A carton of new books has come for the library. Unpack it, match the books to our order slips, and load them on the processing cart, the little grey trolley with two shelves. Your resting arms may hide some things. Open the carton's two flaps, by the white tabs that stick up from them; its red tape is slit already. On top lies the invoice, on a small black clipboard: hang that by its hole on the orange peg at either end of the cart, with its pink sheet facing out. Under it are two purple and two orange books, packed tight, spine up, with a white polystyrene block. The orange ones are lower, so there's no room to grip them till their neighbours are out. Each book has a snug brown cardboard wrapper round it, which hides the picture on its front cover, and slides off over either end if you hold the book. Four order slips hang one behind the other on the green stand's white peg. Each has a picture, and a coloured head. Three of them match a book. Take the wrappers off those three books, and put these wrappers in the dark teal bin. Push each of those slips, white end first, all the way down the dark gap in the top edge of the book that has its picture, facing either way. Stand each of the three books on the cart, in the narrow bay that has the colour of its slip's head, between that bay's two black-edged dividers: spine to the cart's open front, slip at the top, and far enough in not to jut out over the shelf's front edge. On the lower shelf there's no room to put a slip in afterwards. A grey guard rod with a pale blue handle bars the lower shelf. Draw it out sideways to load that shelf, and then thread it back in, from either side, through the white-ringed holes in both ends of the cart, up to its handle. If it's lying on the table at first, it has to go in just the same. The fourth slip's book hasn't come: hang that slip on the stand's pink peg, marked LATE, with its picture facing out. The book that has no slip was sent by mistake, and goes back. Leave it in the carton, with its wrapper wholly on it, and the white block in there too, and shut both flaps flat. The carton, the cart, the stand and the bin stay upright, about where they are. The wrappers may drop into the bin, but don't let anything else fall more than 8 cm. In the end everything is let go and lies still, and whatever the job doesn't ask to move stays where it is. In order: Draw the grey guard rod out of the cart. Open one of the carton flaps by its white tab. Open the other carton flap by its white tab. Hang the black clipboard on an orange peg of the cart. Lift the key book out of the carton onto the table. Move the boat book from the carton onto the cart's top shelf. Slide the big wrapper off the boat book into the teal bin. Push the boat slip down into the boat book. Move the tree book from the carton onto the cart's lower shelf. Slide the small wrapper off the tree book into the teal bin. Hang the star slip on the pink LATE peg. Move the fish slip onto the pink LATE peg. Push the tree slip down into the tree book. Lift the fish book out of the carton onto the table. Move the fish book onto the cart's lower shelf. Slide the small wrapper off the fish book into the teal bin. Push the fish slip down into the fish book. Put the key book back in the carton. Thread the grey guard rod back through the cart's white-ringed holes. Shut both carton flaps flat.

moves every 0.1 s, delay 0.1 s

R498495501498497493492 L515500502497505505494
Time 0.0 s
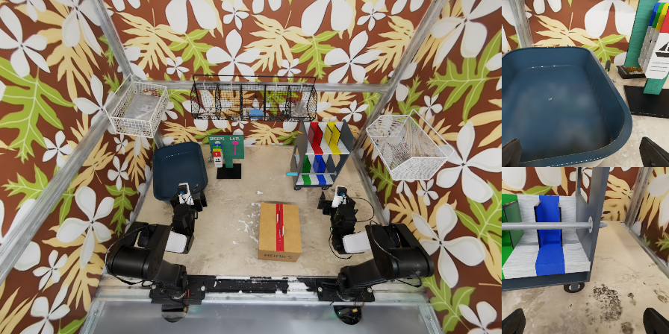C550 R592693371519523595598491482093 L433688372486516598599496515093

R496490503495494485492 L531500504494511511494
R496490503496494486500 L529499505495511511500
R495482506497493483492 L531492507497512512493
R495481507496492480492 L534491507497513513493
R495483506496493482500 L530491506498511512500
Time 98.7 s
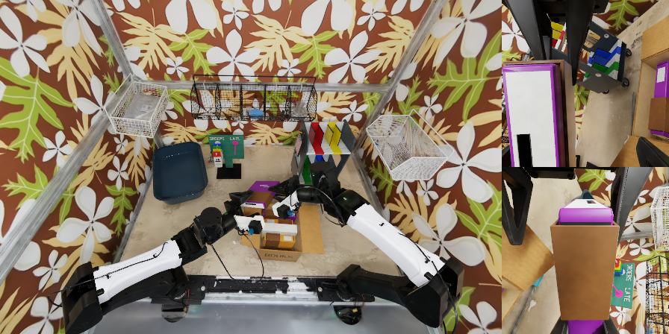C550 R516649345416544532472415544022 L504655338574514566525585454088

L500480503503500495500
L500480503503500495500
L500481503503500495500
L500483502503500496500
L500489501502500497500
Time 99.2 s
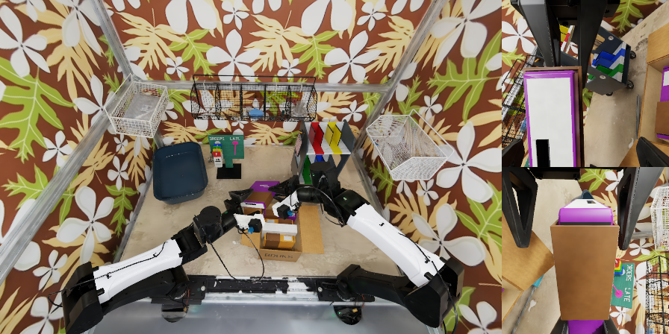C550 R516649345416544532472415544022 L504652339574510566528585456088

L500495500
hold
hold
hold
L499500500499500500495
L499500500499500500495
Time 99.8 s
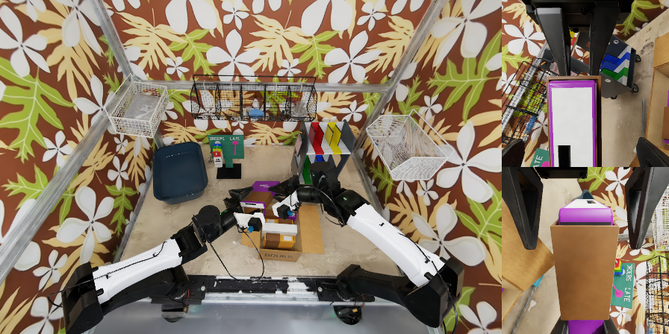C550 R516649345416544532472415544022 L504650339574508566529585457087

L499500500500500500492
L500502499499500500492
L500502499499500500492
L500502500499500500492
L500502499499500501492
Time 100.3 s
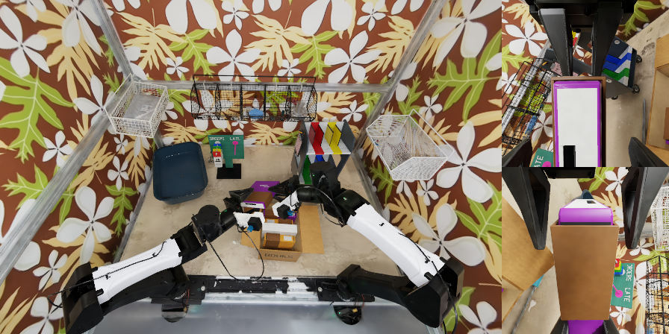C550 R516649345416544532472415544022 L504649339574508566530585457076

L500502500499500501492
L500502500499500501492
L500502500500500501492
L500501500500500500492
L500501500500500500492
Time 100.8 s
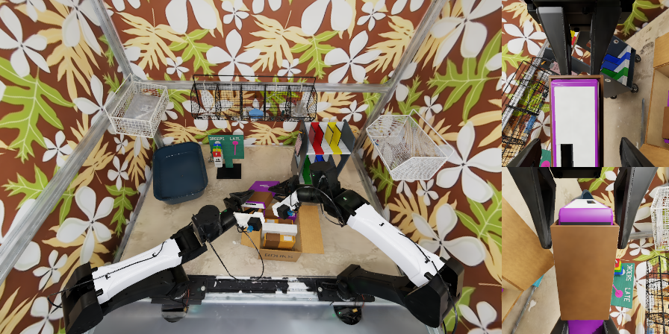C550 R516649345416544532472415544022 L504650339574508566529585456060

L500500500500500500492
L500500500500500500492
L500501500500500500492
L500501500500500500492
L500501500500500500492
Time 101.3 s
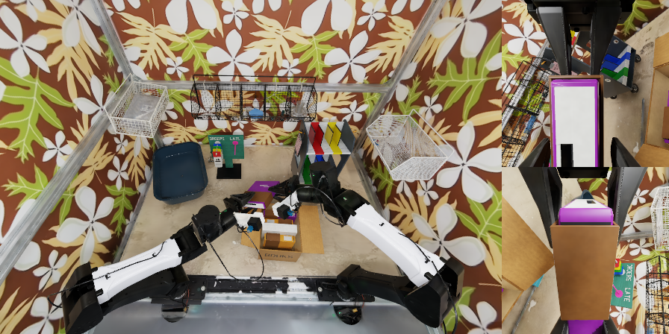C550 R516649345416544532472415544022 L504650339574508566529585456046

L500501500500500500492
L500500500500500500492
L500500500500500500492
L500501500500500500492
L500501500500500500492
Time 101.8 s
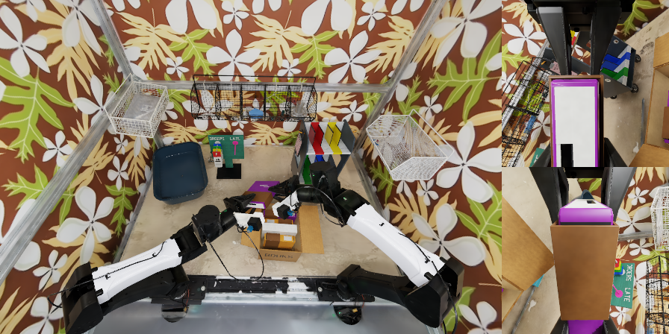C550 R516649345416544532472415544022 L504650339574508566529585456031

L500501500500500500492
L500501500500500500492
L500500500500500500492
L500500500500500500495
L500500500500500500506
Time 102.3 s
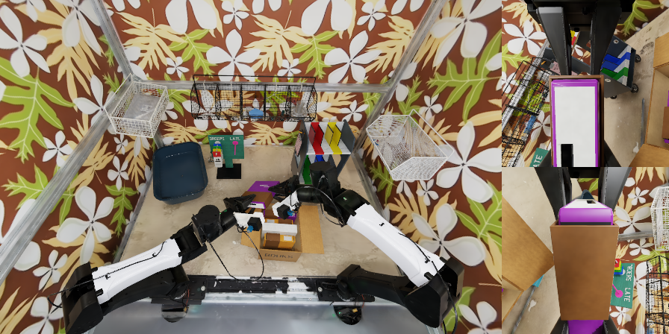C550 R516649345416544532472415544022 L504650339574508566529585456026

L498500496
L496500493499500501500
L493499490
L492500489
L494501492
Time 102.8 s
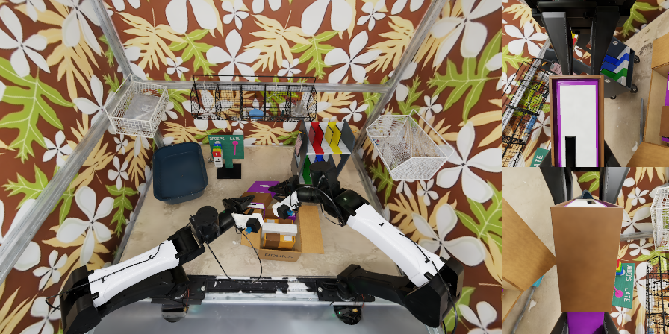C550 R516649345416544532472415544022 L502649337575508566529585456026

L495502494
L496502494
L495502494
L495501493
L496501493
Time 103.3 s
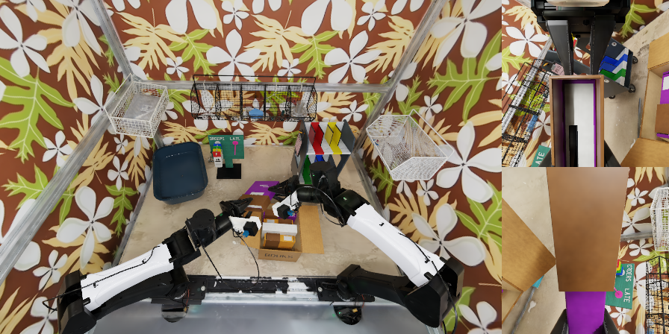C550 R516649345416544531472415544022 L501648334575509566529585456026

L496500493500499500500
L497501495
L498502497
L499502499
L499502499
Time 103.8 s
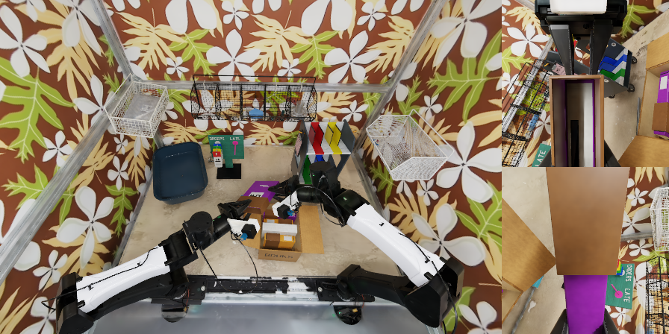C550 R516649345416544531472415544022 L500647332575509566529585456026

L499502499
L499502500
L500502500
L500502500
hold
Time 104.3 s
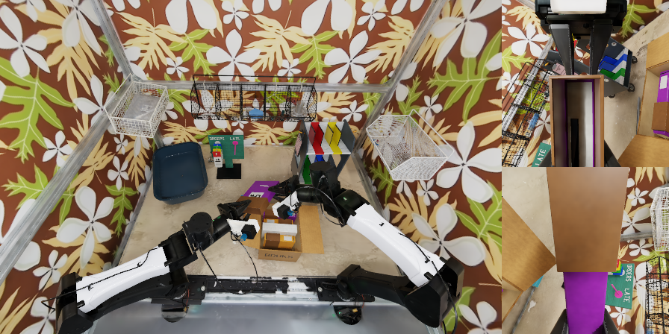C550 R516649345416544531472415544022 L500647332575509566529585456026

hold
hold
hold
L500501501500500500514
L500501500500500500508
hold
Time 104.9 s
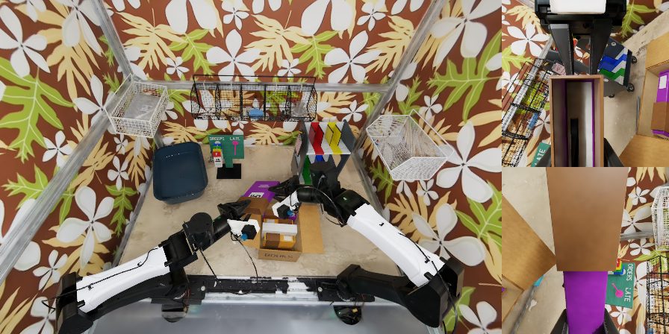C550 R516649345416544532472415544022 L500647332575509566529585456029

hold
hold
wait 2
L500499501500500500495
L500499500500500500495
L500499500500500500495
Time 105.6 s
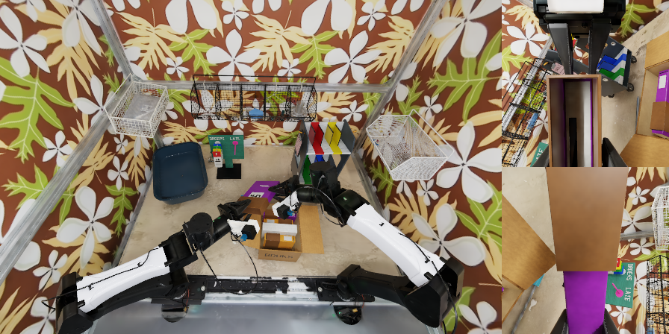C550 R516649346416544532472415544022 L500648332575509566529585456033

L500499500500500500495
L500499500500500500495
L500499500500500500495
L500500500500500500495
L500500500500500500495
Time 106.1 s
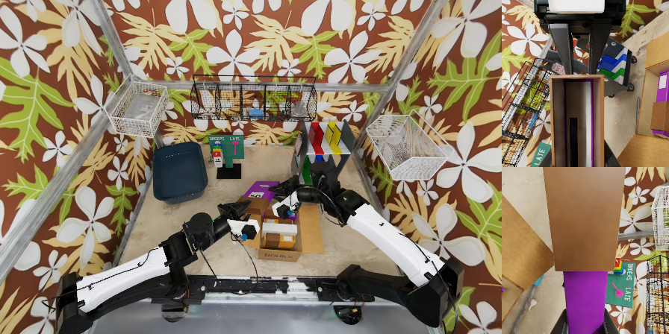C550 R516649346416544532472415544022 L500648332575509566529585456026

L500500500500500500509
L503500504
L505499507501501499500
L508500510
L508499512
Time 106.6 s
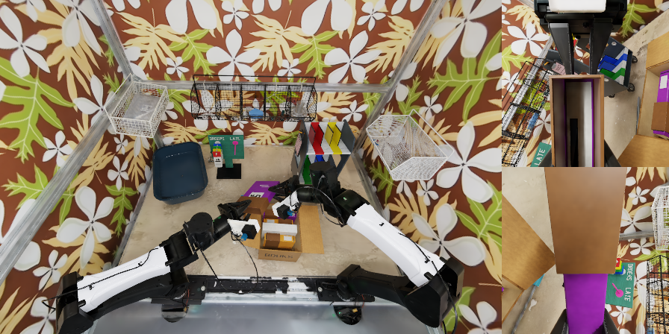C550 R516649346416544532472415544022 L500648333574508566530585456026

L508499512
L508500511
L507500508
L506500508501501500500
L506501507
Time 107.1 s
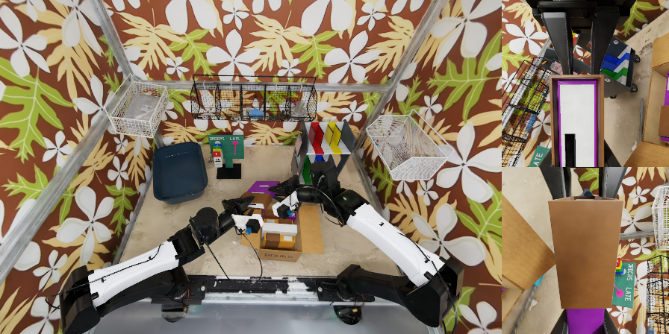C550 R516649346416544532472415544022 L503649337574508566530585456026

R499498500 L506502508
R498498499 L505502508500501501500
R499498499 L504501506
R499498499 L503501504
R499498499 L502500502
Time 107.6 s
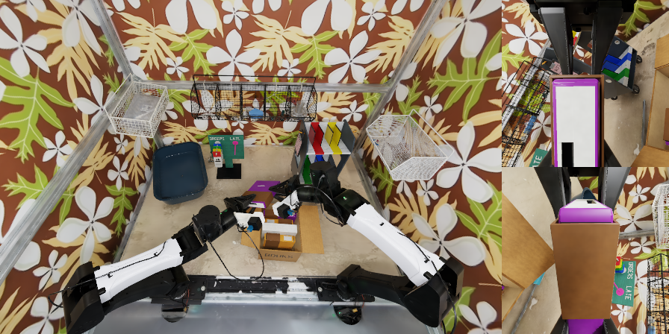C550 R517649346416544532472415544022 L504650339574507566530585457027

R499498499 L502500502
R499498499 L502500502
R499498499 L502500502
R499498499 L501500501
hold
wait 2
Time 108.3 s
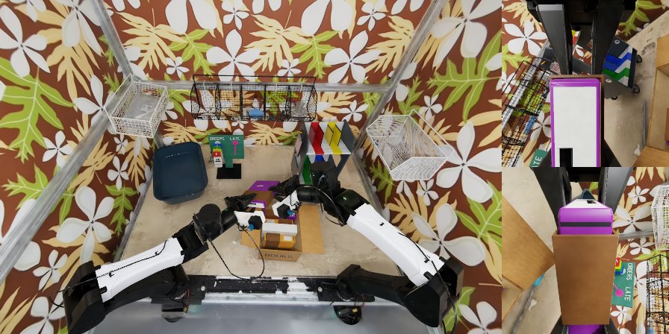C550 R516649346416544532472415544022 L504650340574508566530585456027

hold
L501500500500500501540
L501500500500500501540
L500500500500500500534
L500499500500500500513
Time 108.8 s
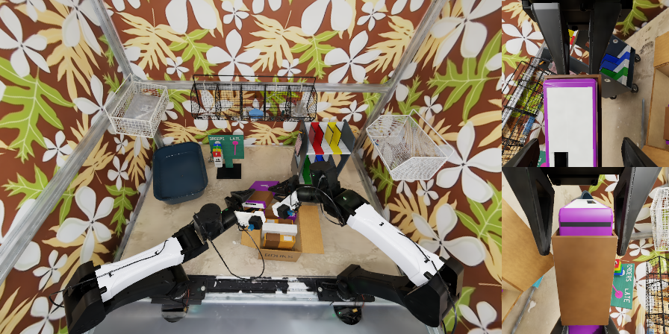C550 R516649346416544531472415544022 L504650340575509566529585456067

L500499500500500499507
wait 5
L495500496
L491501493500499500500
L488501489
L486506488
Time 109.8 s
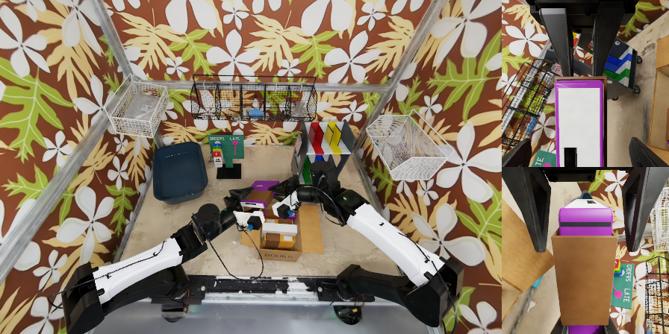C550 R516649346416543531472414544022 L503648339575506566530585457077

L486515488497499504500
L486521489495499506500
L479523483494499507500
L472522477494498507500
R515501498499504498490 L465521484494494507506
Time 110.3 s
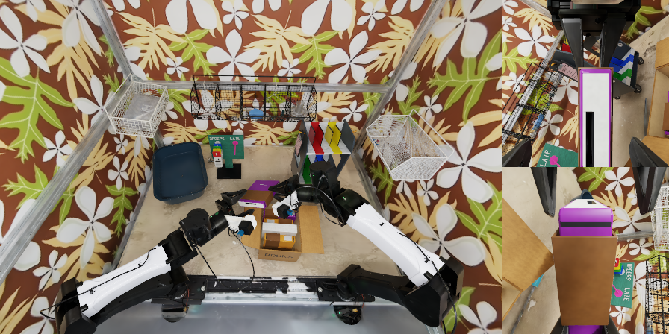C550 R516649346416544532472415544022 L497645334575505566531585458077

R530500496499508496490 L462522495493489508506
R543500494499512495490 L461526506492485509500
R536503495499510495490 L470527509492486509500
R535509494496509493490 L473518516495485505500
R537516494493510492490 L476510523498485502500
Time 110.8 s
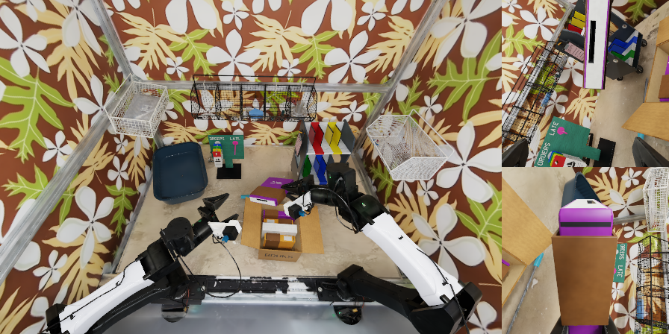C550 R527644344421544542476414544022 L484646331568508573533585460082

R544515494492512491490 L474505530500483499500
R534509494495509493490 L482504523500487499500
R533504492494508493490 L492503513500493499500
R535503492493509492490 L498504505500497499500
R542503491491512491490 L498504503
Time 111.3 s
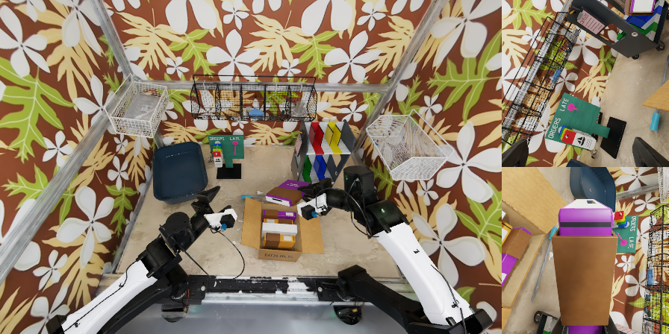C550 R542644343431552551478418553022 L477647339556509583538585465082

R530506491493508493490 L498505502
R530507489491508492490 L498506502
R533508490489509492490 L498507502
R536505492489511492490 L498506502
R539506492488513491490 L499504501
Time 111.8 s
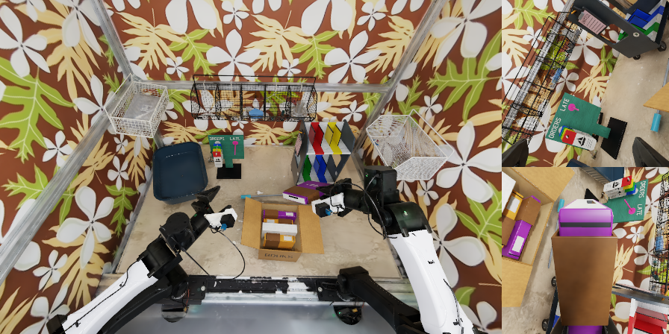C550 R557641341445559559481423560022 L477647339555508583539585465082

R540511489485513490490
R532514489485510492490
R533516488483511491490
R534520487480512491490
R538524485478514491490
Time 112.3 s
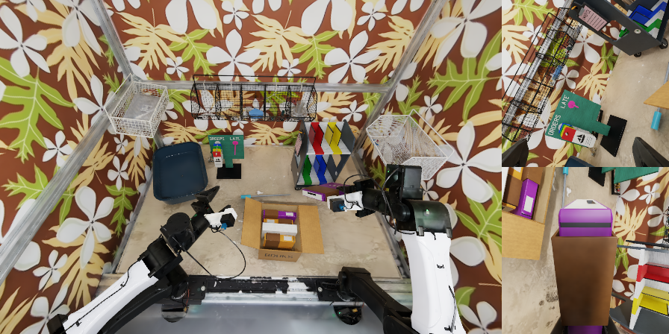C550 R572638339463569562487430570022 L477648340554508584540585466082

R539528483477515491490
R534535479475514491490
R531539478474513492490
R527544476473513493490
R525549476473513494490
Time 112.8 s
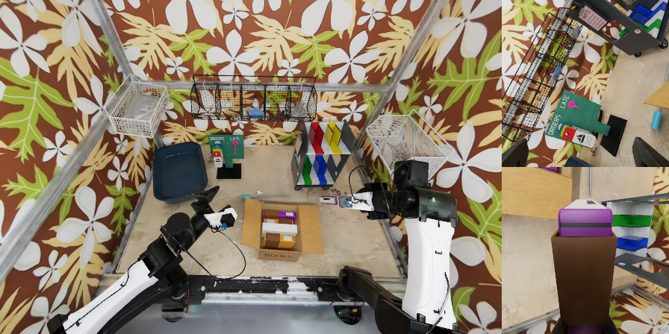C550 R585644335482583552496446584022 L476648340554508584540585466082

R516545479477509497490
R513547479477509498490
R512549479478509499490
R511551478478509499490
R509552478478509499490
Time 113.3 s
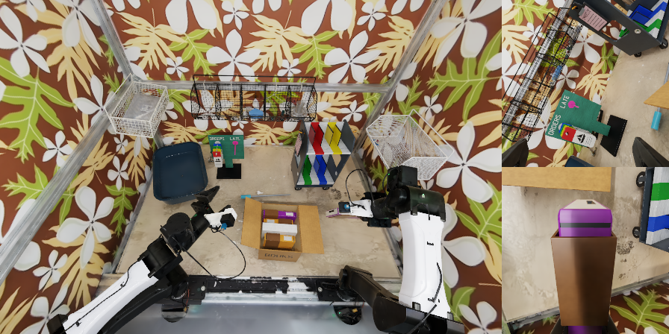C550 R592657330493593535504465594022 L476648340554508584540585466082

R507551478480508499490
R506553477480508499490
R505541480484506500490
R503540481485505500490
R502540481485504501490
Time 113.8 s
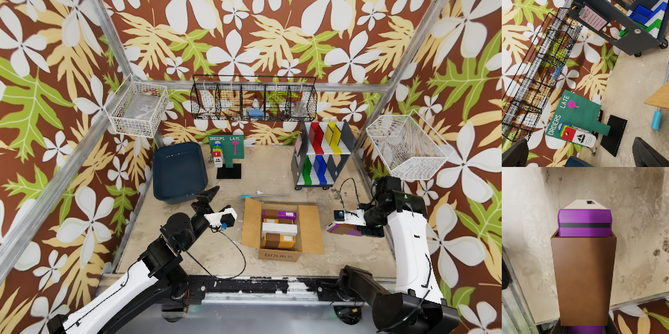C550 R595675325498599517514483598022 L476648340554508584540585466082

R500545478484504501490
R500537479485503501490
R499532482488502501490
R499529485490501502490
R498527484490501502490
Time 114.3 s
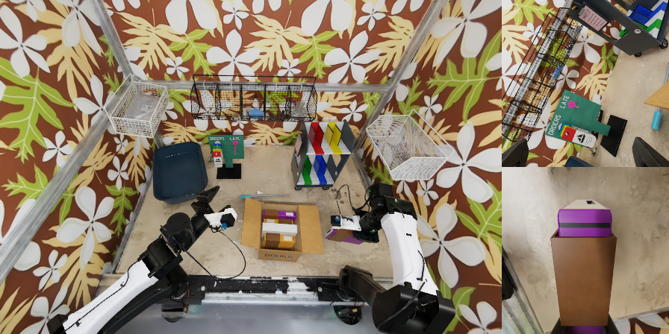C550 R596685323499599510517490598022 L476648340554508584540585466082

R497525484490500502490
R497522484490500502490
R496522483490500502490
R496521482490500502490
R496521481489500502490
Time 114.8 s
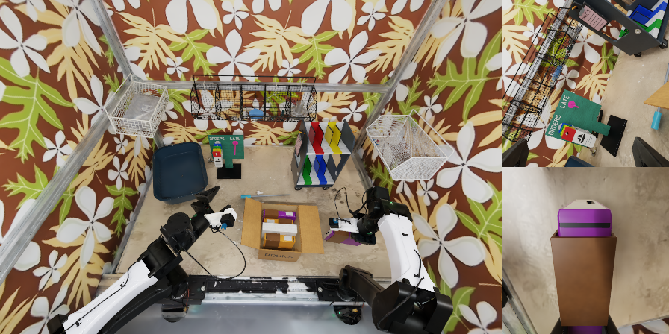C550 R597690323499599510518490598022 L476648340554508584540585466082

R496520481489500502490
R496520480489500502490
R496518480489500503490
R496516480489500503490
R496514481489500503490
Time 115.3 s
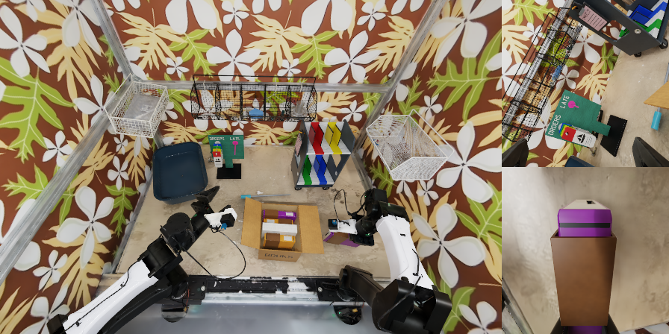C550 R597693323499600510518490598022 L476648340554508584540585466082

R495514480489499503490
R495514480489499503490
R495514479489499503490
R495511482490500502490
R496506486493500502490
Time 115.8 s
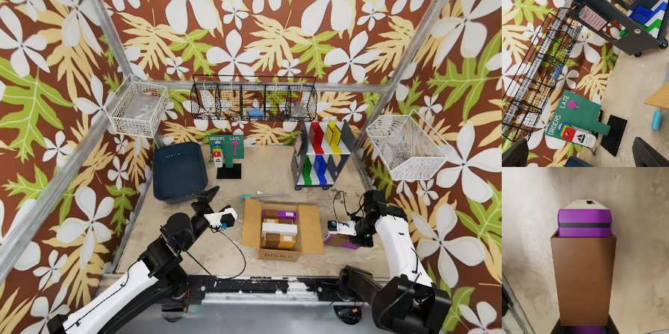C550 R596695321498600506519495598022 L476648340554508584540585466082

R498502491495499501490
R499501493497500500490
R499501495
R499500497
hold
